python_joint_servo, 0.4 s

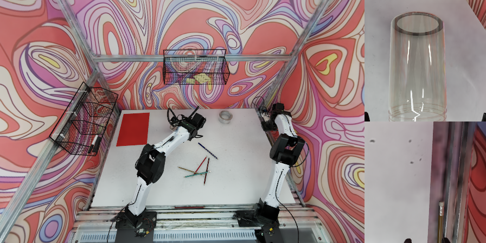R joints -21 143 129 -57 5 -27, 519 -520 51, 28 -20 -94, 5 -97 23, 25. L joints -39 125 109 -46 -33 -84, 469 56 129, 63 20 -75, 67 -62 41, 92. Camera -84 69 904, 62 0 -78, -1 -100 -1
right.servo_j([-0.374, 2.495, 2.253, -0.998, 0.082, -0.473])
right.gripper.move(0.025)
left.servo_j([-0.678, 2.181, 1.897, -0.799, -0.572, -1.471])
left.gripper.move(0.092)

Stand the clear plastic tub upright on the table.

right.servo_j([-0.378, 2.525, 2.286, -1.046, 0.113, -0.459])
right.gripper.move(0.026)
left.servo_j([-0.676, 2.185, 1.893, -0.821, -0.563, -1.473])
